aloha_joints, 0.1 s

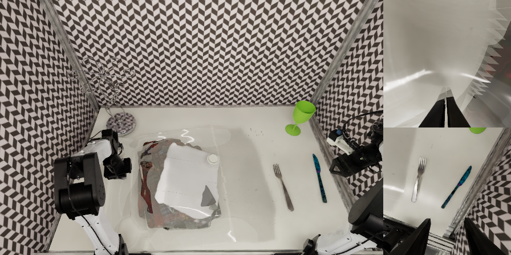R joints -35 92 83 -73 -13 -60, 279 -454 173, 22 11 -97, 43 -90 0, 62. L joints 11 105 65 -47 4 1, 320 353 22, 4 -7 -100, 18 -98 7, 0. Camera -109 67 878, 63 0 -78, 0 -100 0
[0.185, 1.839, 1.133, -0.828, 0.069, 0.009, 0.00, -0.609, 1.614, 1.455, -1.282, -0.223, -1.044, 0.65]

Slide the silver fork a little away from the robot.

[0.218, 1.871, 1.129, -0.781, 0.012, 0.037, 0.00, -0.609, 1.614, 1.455, -1.282, -0.223, -1.044, 0.64]
